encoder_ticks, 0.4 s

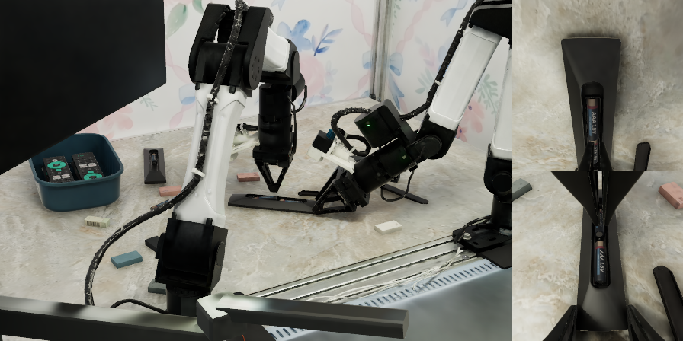R joints 44 88 16 34 -5 -3, 228 -63 17, 50 61 -62, 77 -64 -1, 43. L joints -46 121 95 -61 0 -97, 286 5 45, 3 -3 -100, 77 -64 4, 0. Camera -829 658 639, 80 -44 -40, -48 -88 1
2551,3046,2230,2431,1988,2013,43,1525,3426,3134,1349,2042,944,0

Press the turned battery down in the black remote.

2551,3046,2230,2431,1988,2012,32,1528,3487,3107,1375,2042,942,0
